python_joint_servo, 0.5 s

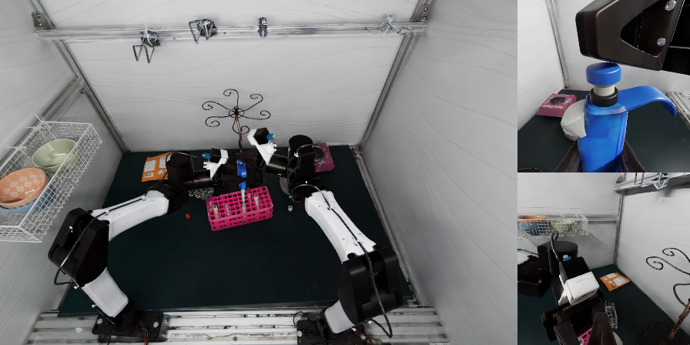R joints 20 89 75 10 -50 -5, 376 -25 363, 32 94 -5, 95 -32 3, 0. L joints -26 100 67 26 50 6, 380 -20 273, 24 -97 -6, -97 -24 -2, 32. Camera -112 -110 876, 64 5 -77, 6 -100 -1
right.servo_j([0.350, 1.551, 1.306, 0.182, -0.881, -0.080])
right.gripper.move(0.000)
left.servo_j([-0.452, 1.741, 1.170, 0.460, 0.870, 0.111])
left.gripper.move(0.032)

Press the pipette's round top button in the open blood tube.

right.servo_j([0.362, 1.546, 1.286, 0.171, -0.847, -0.069])
left.servo_j([-0.451, 1.741, 1.176, 0.463, 0.877, 0.113])
left.gripper.move(0.000)
